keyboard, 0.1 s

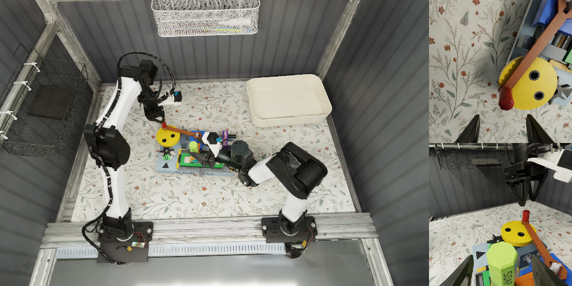R -90 797 448, -92 2 38, 39 4 92, 64. L -240 794 591, 16 99 5, 27 1 -96, 46. Camera 959, -2 86 50, 100 3 0

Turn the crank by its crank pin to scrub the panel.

R> d5 r6 s2 L> f13 s2
